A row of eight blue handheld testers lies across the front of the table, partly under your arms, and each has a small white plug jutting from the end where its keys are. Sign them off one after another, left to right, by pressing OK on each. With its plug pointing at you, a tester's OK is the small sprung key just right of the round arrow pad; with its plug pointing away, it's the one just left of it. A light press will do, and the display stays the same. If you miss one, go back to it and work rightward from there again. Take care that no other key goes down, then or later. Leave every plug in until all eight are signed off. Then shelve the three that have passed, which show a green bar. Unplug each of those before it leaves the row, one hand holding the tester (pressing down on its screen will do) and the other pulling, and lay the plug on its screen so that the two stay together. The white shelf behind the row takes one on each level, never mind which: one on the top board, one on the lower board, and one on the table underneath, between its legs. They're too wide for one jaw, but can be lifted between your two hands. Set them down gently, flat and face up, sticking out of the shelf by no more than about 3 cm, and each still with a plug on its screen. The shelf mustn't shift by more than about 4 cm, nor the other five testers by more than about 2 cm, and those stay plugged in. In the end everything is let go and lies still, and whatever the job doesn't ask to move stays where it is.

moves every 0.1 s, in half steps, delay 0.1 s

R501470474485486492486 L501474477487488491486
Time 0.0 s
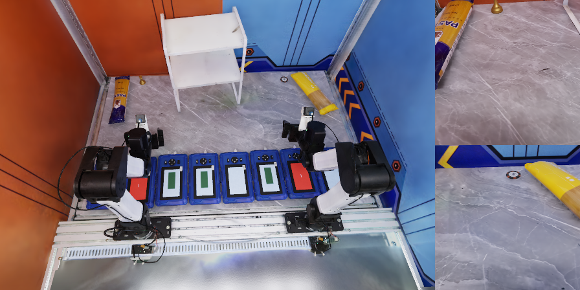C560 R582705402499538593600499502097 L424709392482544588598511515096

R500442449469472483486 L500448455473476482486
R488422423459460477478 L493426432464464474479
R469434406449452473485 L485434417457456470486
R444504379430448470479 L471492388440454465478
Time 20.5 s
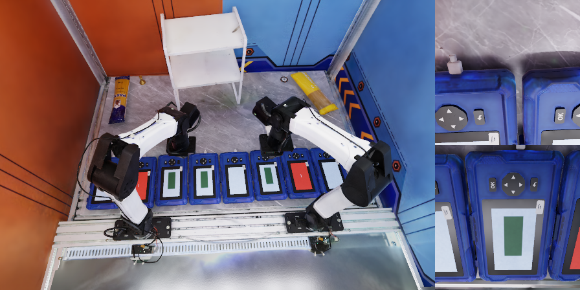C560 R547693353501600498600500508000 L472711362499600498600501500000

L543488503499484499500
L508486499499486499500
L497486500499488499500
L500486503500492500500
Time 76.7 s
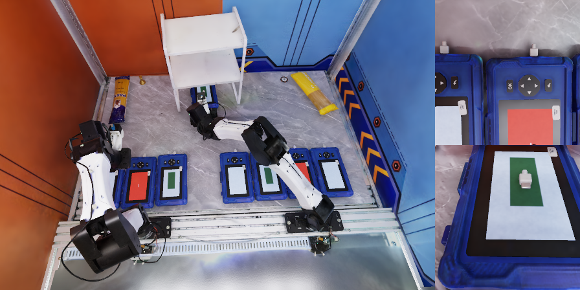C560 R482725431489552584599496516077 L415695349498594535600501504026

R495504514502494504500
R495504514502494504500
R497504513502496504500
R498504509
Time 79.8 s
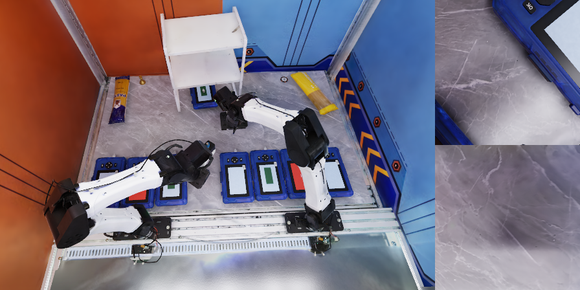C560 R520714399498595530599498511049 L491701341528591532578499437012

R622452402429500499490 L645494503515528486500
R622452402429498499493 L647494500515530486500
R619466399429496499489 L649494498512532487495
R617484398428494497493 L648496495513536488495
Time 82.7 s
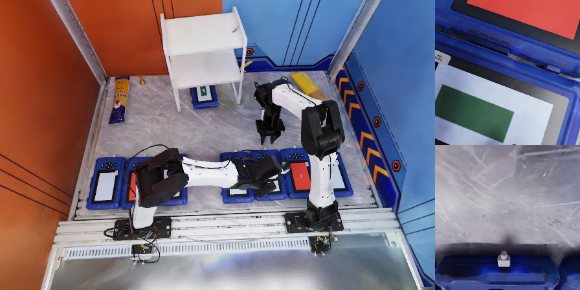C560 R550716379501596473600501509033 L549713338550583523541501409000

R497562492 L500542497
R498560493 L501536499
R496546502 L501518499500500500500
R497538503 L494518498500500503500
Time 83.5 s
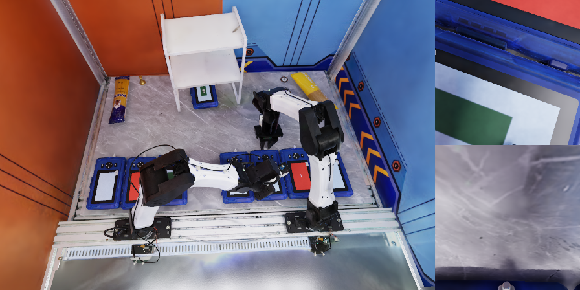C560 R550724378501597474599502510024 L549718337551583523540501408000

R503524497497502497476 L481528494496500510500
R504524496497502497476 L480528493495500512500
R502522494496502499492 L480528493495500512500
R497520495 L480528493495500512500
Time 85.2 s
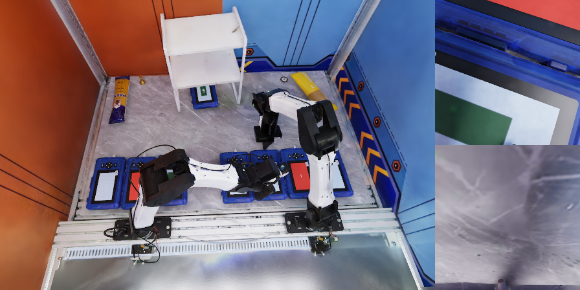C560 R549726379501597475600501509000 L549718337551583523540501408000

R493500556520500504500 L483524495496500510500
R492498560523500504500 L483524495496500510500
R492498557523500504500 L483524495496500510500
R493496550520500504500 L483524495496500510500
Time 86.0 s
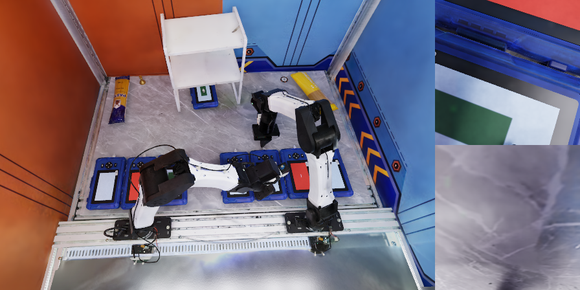C560 R548728384499598480600503509000 L549718337551583523540501408000

R502486528511500499500 L483524495496500510500
R505486518508500499500 L483524495496500510500
R507488507 L483524495496500510500
R507490501 L483524495496500510500
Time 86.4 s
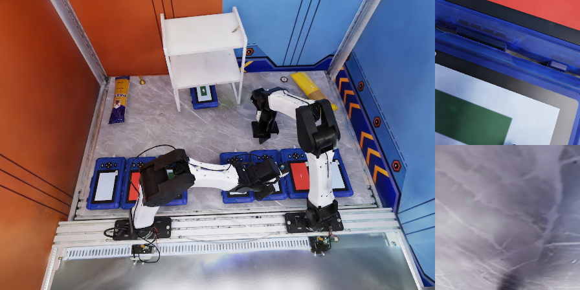C560 R547728387497599484600504509000 L549718337551583523540501408000

R506490500 L483524495496500510500
R504490498 L483524495496500510500
R501492499 L483524495496500510500
R501492499 L483524495496500510500
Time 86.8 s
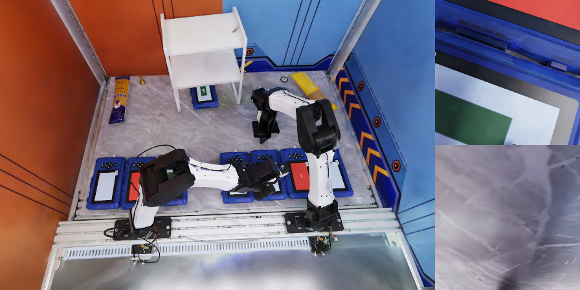C560 R548728388498599485600503509000 L549718337551583523540501408000

R500492497 L483524495496500510500
R500492497 L484524494496500510500
R500492497 L483524495496500510500
R500492497 L483524495496500510500
R500496497 L483524495496500510500
L483524495496500510500
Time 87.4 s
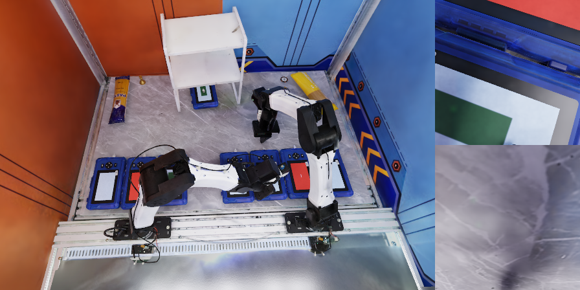C560 R548726388498599485600503509000 L549718337551583523540501408000

L483524495496500510500
L483524495496500510500
L484524494496500510500
L484524494496500510500
L483524495496500510500
L483524495496500510500
L483524495496500510500
L483524495496500510500
R505482486484500497514 L483524495496500510500
R510464474470500492512 L483524495496500510500
R509444460473500495521 L483524495496500510500
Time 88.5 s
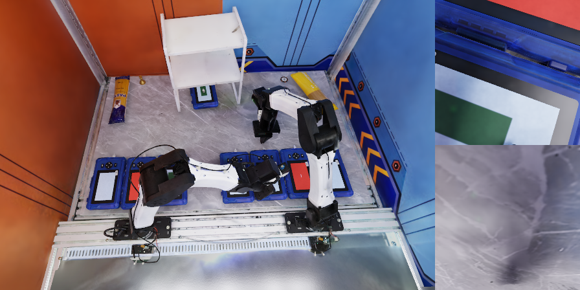C560 R548723387499598482600502509012 L549718337551583523540501408000

R509446441477500496512 L483524495496500510500
R513470437480502496507 L483524495496500510500
R507476456489502498500 L483524495496500510500
R499486480494502500500 L483524495496500510500
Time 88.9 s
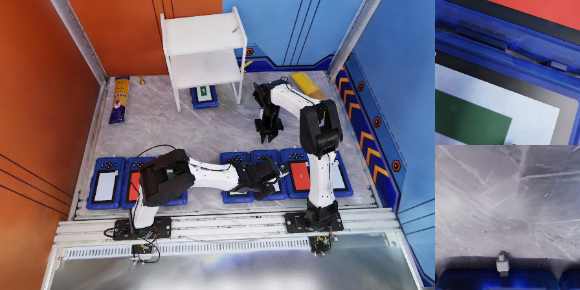C560 R550717381502597475600500509024 L549718337551583523540501408000

R498496487 L483524495496500510500
R496500489 L483524495496500510500
R495502490 L484524494496500510500
R497502492 L483524495496500510500
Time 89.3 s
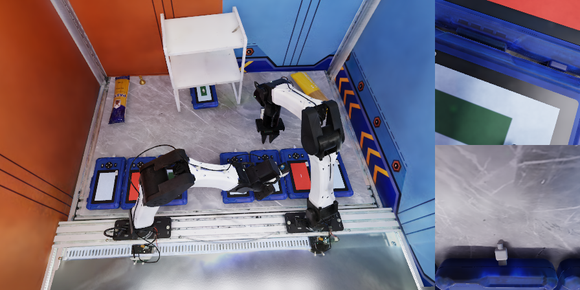C560 R550716380502597474600501509024 L549718337551582523540501408000

R497502495 L483524495496500510500
R497502497 L481524494496500510500
R497502497 L483524495496500510500
L483524495496500510500
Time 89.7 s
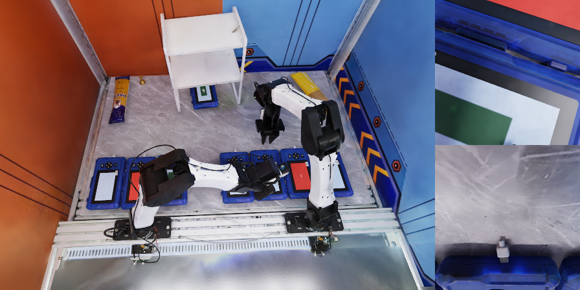C560 R550716380501596473600501509024 L549718337551582523540501408000

L483524495496500510500
L483524495496500510500
L483524495496500510500
R499520501 L483524495496500510500
R497536503 L483524495496500510500
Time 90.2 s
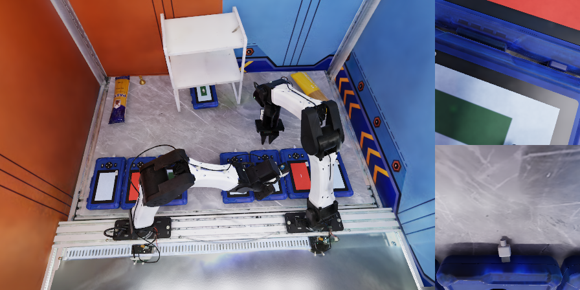C560 R550716379501596473600501509024 L549718337551582523540501408000

R496544504 L483524495496500510500
R493546507 L483524495496500510500
R493548507 L483524495496500510500
R495546506 L483524495496500510500
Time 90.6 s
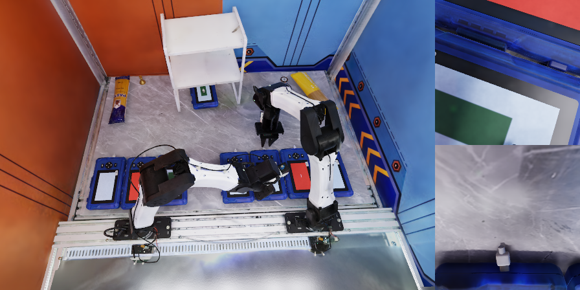C560 R550720378502596472600501509024 L549718337551582523540501408000

R496542507 L484524494496500510500
R495532509 L483524495496500510500
R495530509 L483524495496500510500
R495532506 L483524495496500510500
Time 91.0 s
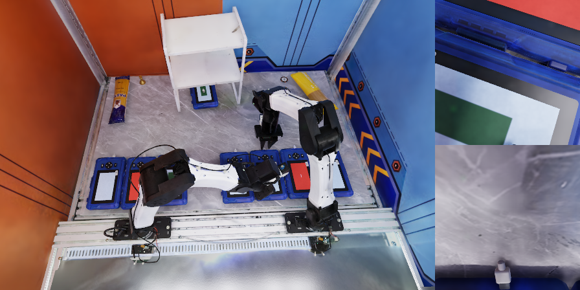C560 R550723378501596473600501509024 L549718337551582523540501408000

R497532503 L484524494496500510500
R497532500 L483524495496500510500
R497528503 L483524495496500510500
R497524503 L483524495496500510500
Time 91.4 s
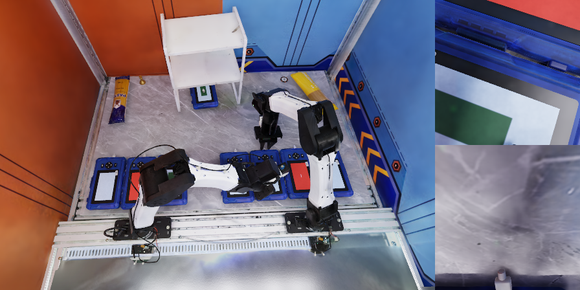C560 R550725378501596474600501509024 L549718337551582523540501408000

R497520503 L483524495496500510500
R497520503 L483524495496500510500
R497518503 L481524494496500510500
R497518503 L484524494496500510500
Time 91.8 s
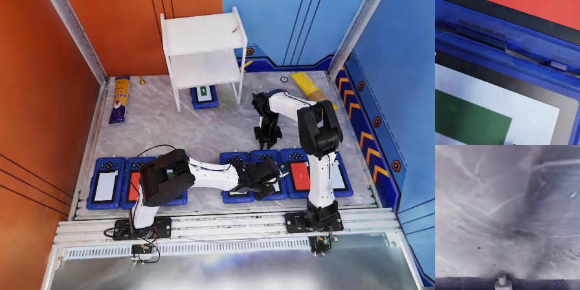C560 R549726378501596474600501509024 L549718337551582523540501408000

R499516501 L483524495496500510500
R499510501 L483524495496500510500
L483524495496500510500
L483524495496500510500
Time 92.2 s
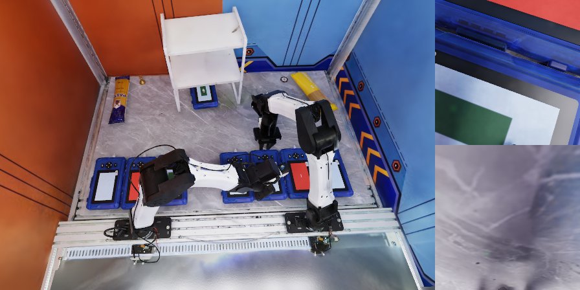C560 R549728378501596473600501509024 L549718337551582523540501408000

L483524495496500510500
L483524495496500510500
L483524495496500510500
L483524495496500510500
R500500500500500500476 L483524495496500510500
R500500500500500500476 L483524495496500510500
R500500500500500500490 L483524495496500510500
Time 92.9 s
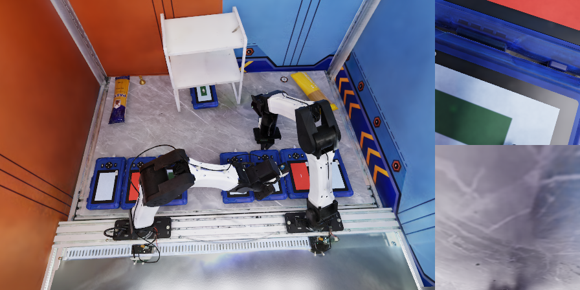C560 R550728378502596473600500509010 L549718337552582523540501408000

R497500500499500501491 L483524495496500510500
R497500500499500501491 L483524495496500510500
L481524494496500510500
L483524495496500510500
L484524494496500510500
L483524495496500510500
L483524495496500510500
L483524495496500510500
L483524495496500510500
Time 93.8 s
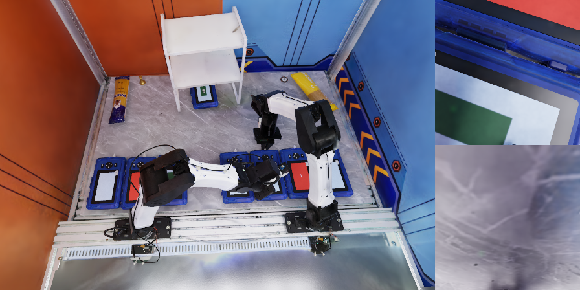C560 R550728378502596473600500509010 L549718337552582523540501408000

L483524495496500510500
L483524495496500510500
L483524495496500510500
L481524494496500510500
L481524494496500510500
L483524495496500510500
R499496504 L490494496498500506500
R499492507 L496466499500500503500
R498490509 L499454499500500500500
R497474516 L489438498
R497460521 L482422500
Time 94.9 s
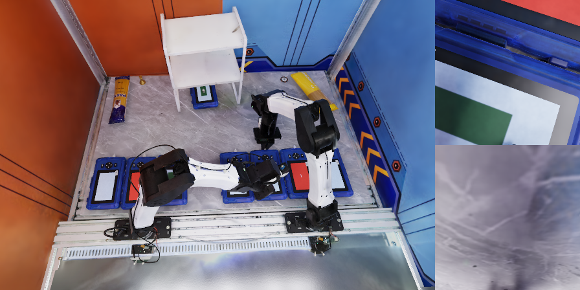C560 R549728378502596471600501508010 L548718337549584522540501408000

R500434518 L477406501
R512416505 L482392505505500488500
R521434492499498492491 L502392510507500483500
R523450489501498490491 L516402512509500478500
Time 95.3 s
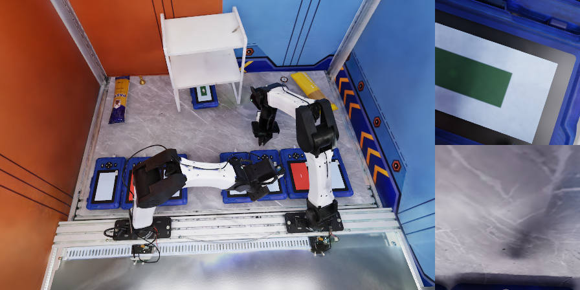C560 R546721381497596472600505507010 L541715334542589519539501408000

R525464490502498491491 L524418516509498478500
R522466496505498491491 L529424518508498475500
R521468500507498493491 L534420519510498474500
R521468503508498494491 L534420519510498474500
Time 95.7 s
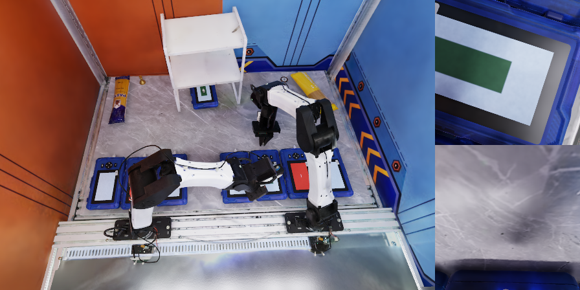C560 R546720380498595469600504507010 L540714334541589518538502408000

R519472503508498494491 L534424519510498474500
R516480503507496495491 L531436519509498478500
R511492502504498496491 L525458514506498484500
R507502501 L515482508504500493500
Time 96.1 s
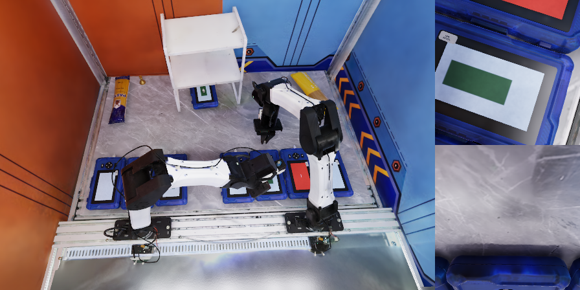C560 R548716380500596473600503508010 L544705336550584522539501408000

R504506501 L504498501
R503506500
R501506499
R500504500 L499504499
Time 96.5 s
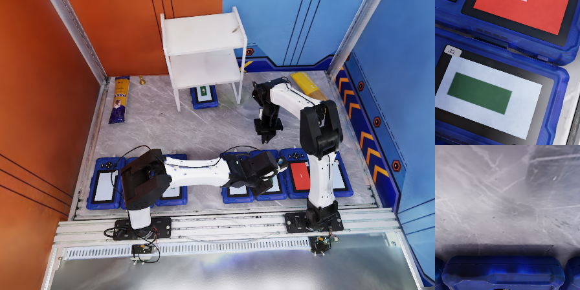C560 R549716380501596473600502508010 L544704336551583522539501408000

R500504500 L499504499
R500504500
R500504500 L499504499
R499504499
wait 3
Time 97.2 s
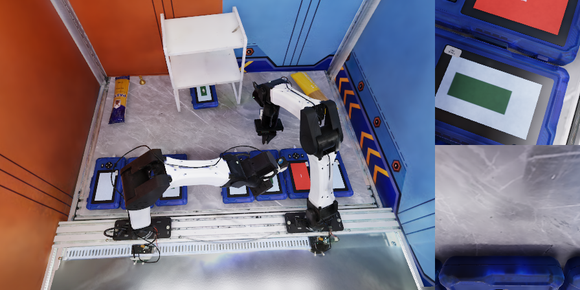C560 R549716380501596473600502508010 L544704336551583522539501408000

hold
hold
hold
R500498470508498499491 L469502499
R501494442516498500491 L439502497
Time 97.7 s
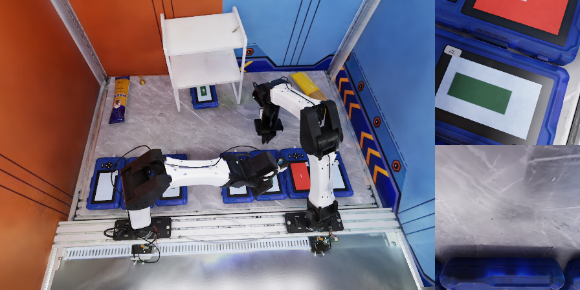C560 R549717379501596473600502508010 L544704336551583522539501408000

R501488439520500502491 L430500497
R490478448530500502491 L425492498
R489484453536502505491 L425490498
R493494456530504502491 L430498494499500499500
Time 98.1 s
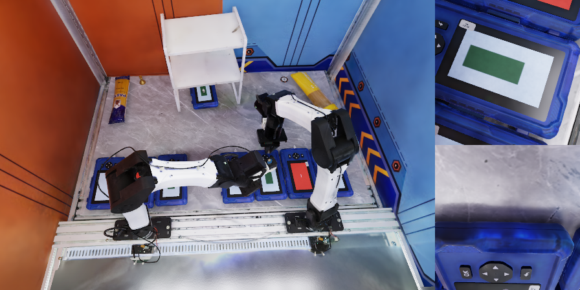C560 R550715365500598481599502511010 L532704336550583523540502408000

R494496452530504502491 L426500493
R492498455533506502491 L422500492
R495500458528506501491 L427506492
R493514459530506502491 L454504494496488499500
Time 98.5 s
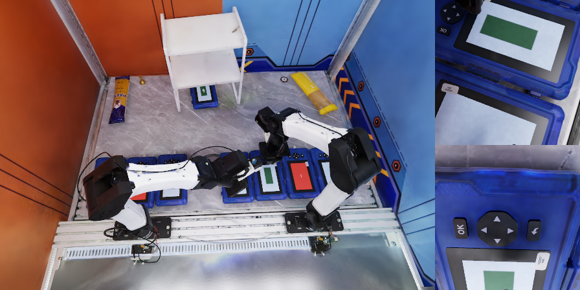C560 R551715355500600492599501512010 L522703336551583524541502409000

R492532466534508504491 L478508494490476499500
R495536469528506501491 L487514494489474501500
R491526495523508501491 L486516495484464500500
R486514522519510503491 L486516495484458500500
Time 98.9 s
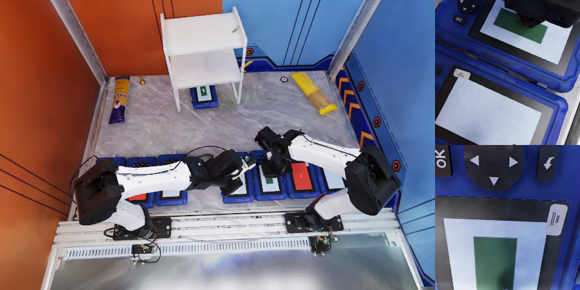C560 R552720344500600502599499513010 L519702336551582526549497413000

R486510528514508505491 L486514498482450500500
R491510516509506502491 L486514501482446500500
R494508513507504501491 L487512502480444498500
R495506512506504500491 L490510505481442497500
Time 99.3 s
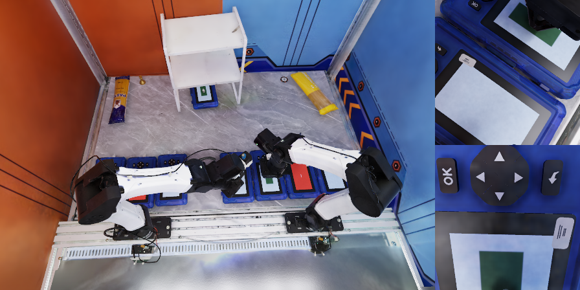C560 R550721347498600507599501511010 L518702335547583530565491424000

R496504510504502498517 L490510505483442498500
R498504509504502498517 L489510506482442500500
R499492507504502498514 L489510506486456501500
R499480507 L488512505492470503500
